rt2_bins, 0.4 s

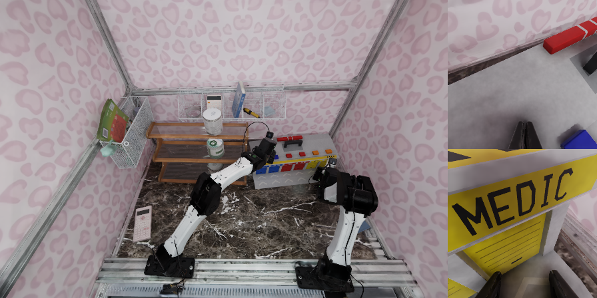R 512 -440 26, 88 -31 -35, -35 -94 -4, 43. L 527 -112 150, 78 -29 -56, -35 -94 -1, 0. Camera -133 25 898, 66 9 -74, 8 -100 -5

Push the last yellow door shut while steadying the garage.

0 113 129 131 132 136 161 129 121 126 165 125 125 130 255
